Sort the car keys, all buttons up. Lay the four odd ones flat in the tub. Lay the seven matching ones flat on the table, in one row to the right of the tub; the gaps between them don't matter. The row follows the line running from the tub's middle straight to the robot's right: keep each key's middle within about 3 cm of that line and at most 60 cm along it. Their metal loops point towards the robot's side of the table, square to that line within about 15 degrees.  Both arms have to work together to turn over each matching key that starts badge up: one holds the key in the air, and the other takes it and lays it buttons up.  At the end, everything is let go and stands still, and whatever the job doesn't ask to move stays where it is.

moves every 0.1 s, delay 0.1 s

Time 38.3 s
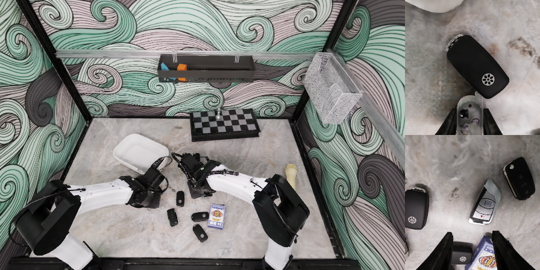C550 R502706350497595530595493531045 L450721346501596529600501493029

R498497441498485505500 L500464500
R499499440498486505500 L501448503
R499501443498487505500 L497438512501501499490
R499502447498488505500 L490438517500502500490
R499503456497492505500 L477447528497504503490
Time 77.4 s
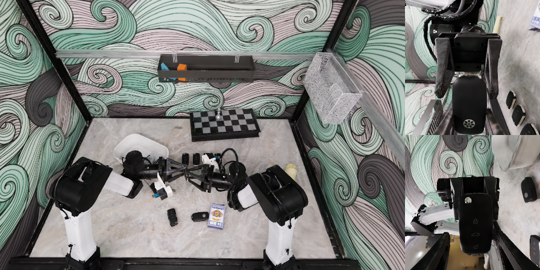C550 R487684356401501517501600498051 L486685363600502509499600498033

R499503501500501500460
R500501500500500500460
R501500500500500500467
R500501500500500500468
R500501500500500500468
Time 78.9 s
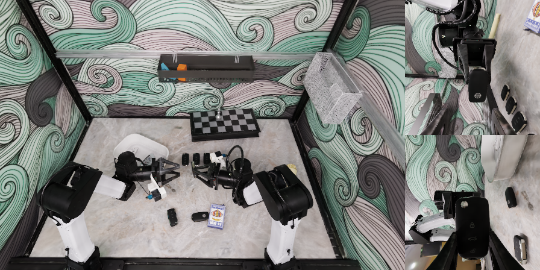C550 R496687363404511524511599499033 L479684361599507516494599492050

R528512519505506473490 L480530498477483521500
R534521523504508465490 L479538498474482525500
R539528526503509459490 L478544496472482528500
R545533527502509452490 L477545495472483532500
R549537527501509447490 L476542495473484535500
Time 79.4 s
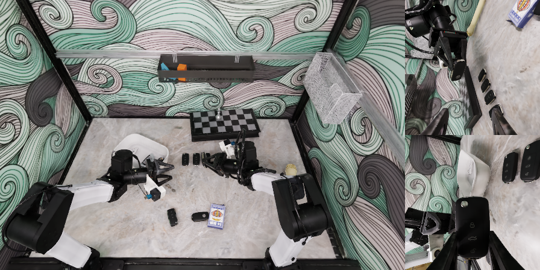C550 R505689375415539536544590506033 L472688361589533531477592469050

R553540526500508443490 L476540492473487540500
R555544526497507441490 L473542488473489543500
R557550525494506441490 L470544485473492547500
R557549523492505441490 L467548482472494549500
R551546518492504448490 L465551479472497550500
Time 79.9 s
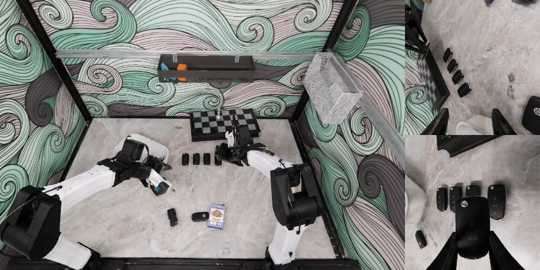C550 R522701391461580546590543502033 L467694363560574531449565444050

R547542515492503456490 L463547477473500550500
R535537505494502470490 L464540477476503545500
R525532500495502482490 L466534478479505540500
R515521496497501491490 L471528479483505531500
R508516497499501496490 L476524481486505524500
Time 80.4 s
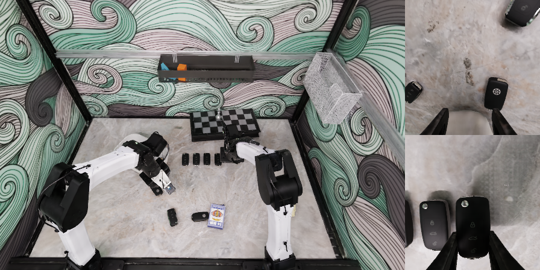C550 R534717397499592539600501499033 L459707361511599509427514433050

R505510497 L482517484489504515500
R504508496 L488512487492503510500
R504506495 L493508489494503506500
R504505495 L495507491494502505500
R504506494 L496507491494502504500
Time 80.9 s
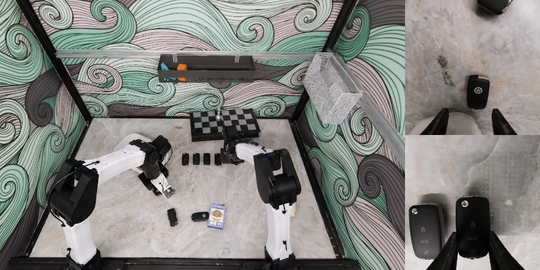C550 R534719398500591541600500499033 L455710359501600505425504433050

R503505494 L497507491494502503500
R502503496 L498507492495502503500
R502501497 L499505494496502502500
L500502497
hold
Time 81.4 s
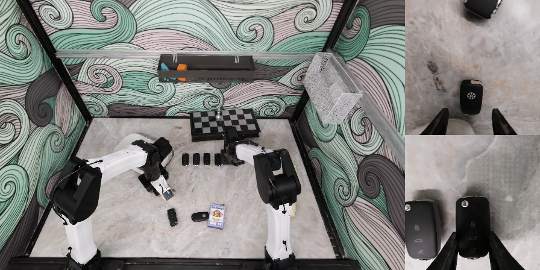C550 R535720397501592540600499499033 L454711357498600500424498435050

hold
hold
hold
R500500499499500500514 L501509499
R500499499499500500513 L501517499500502500500
R500494500500500500512 L501525499
